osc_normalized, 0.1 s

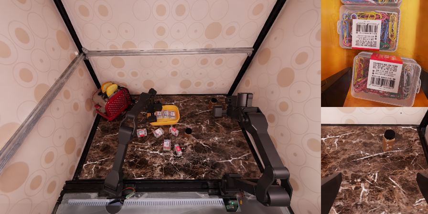R 350 -312 285, 76 -2 -65, -1 -100 1, 86. L 494 109 42, 15 -18 -97, -99 -11 -13, 68. Camera -124 55 876, 64 0 -77, -1 -100 -1

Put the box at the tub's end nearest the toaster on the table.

[0.000, 0.000, 0.000, 0.000, 0.000, 0.000, -0.99, 0.001, 0.003, 0.039, -0.040, 0.010, 0.002, -0.23]
